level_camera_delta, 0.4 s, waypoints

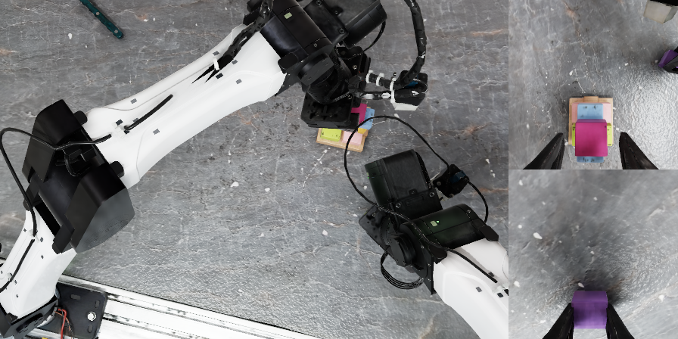R 209 736 44, 12 99 12, 71 0 -70, 30. L 140 655 208, 49 86 -11, -23 0 -97, 50. Camera 755, 0 98 18, 100 0 0

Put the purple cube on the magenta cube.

R500478498499500500470 L497469501500499500501
